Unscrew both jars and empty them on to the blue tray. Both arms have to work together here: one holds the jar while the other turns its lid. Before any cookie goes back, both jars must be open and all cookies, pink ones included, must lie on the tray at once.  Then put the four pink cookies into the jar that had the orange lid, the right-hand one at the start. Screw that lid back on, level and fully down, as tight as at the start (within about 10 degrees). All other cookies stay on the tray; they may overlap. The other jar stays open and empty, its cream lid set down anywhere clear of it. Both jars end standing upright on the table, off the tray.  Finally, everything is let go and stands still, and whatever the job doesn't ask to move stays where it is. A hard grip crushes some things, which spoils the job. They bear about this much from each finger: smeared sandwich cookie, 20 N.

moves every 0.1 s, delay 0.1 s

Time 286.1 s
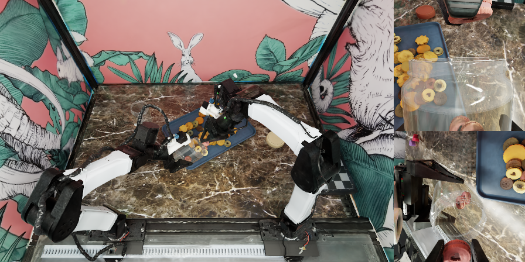C556 R504675354440579486571560537028 L489687347580558516523496403082

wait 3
R499502500
R498504499
R493510498
R489514498
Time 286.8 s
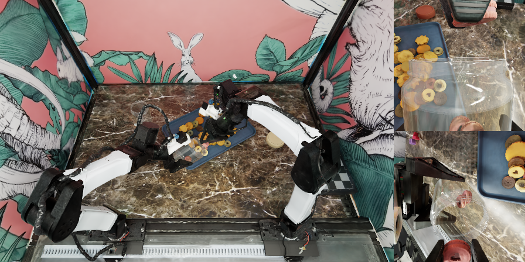C556 R504676353441579485571560537028 L489687347580558516523496403082

R485518499
R483519502
R485517504
R487515506502502500500
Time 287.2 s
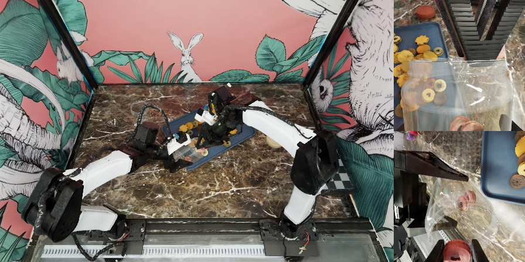C556 R500680350441579483570561537028 L489687347580558516523496403082

R492512507
R494510506
R498505506500501499514
R501502506500501499511
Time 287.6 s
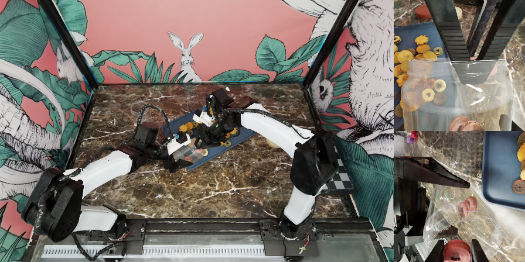C556 R498682351440579486570561537030 L489687347580558516522495403082

R508494506500501499506 L495500500
R513485506 L490500499
R516485510500501496500 L476500494
R518486513501502494500 L463500489
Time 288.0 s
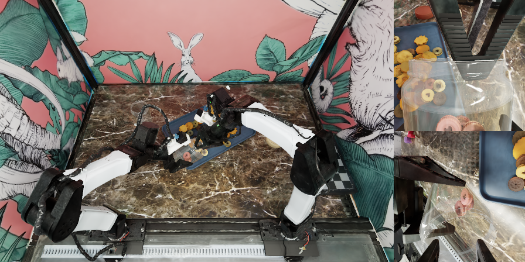C556 R500681351441579485572560536039 L488687347580558516523496403082

R515492512502502493500 L465500486
R513509512501504489514 L466501481499504500490
R510521514501506485514 L465504478498505501490
R508527517501507483508 L459505476498505500490
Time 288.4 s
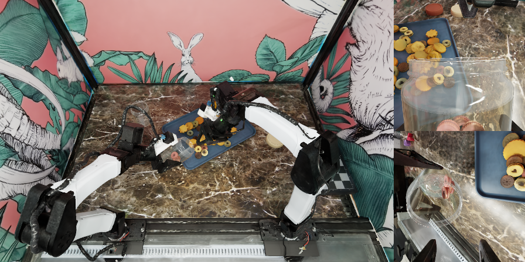C556 R503677353444582487575556535049 L476686347579557520526498404082

R506524517501507486500 L472504477498505500490
R504532517501508482500 L476504475497506499490
R503538519502510478500 L476504474497507499490
R503546522502512474500 L479503478497506498490
